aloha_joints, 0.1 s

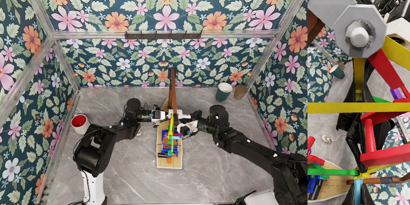R joints 23 83 46 17 -31 -75, 361 -60 206, 53 79 -31, 51 -1 86, 12. L joints -23 111 62 55 69 27, 353 -20 226, -6 -100 1, -85 4 -52, 11. Camera -107 72 900, 63 -1 -78, -1 -100 0
[-0.395, 1.940, 1.076, 0.959, 1.213, 0.470, 0.12, 0.401, 1.453, 0.811, 0.296, -0.549, -1.317, 0.12]

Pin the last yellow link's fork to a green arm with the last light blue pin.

[-0.395, 1.940, 1.076, 0.958, 1.213, 0.473, 0.00, 0.406, 1.458, 0.811, 0.304, -0.555, -1.314, 0.01]
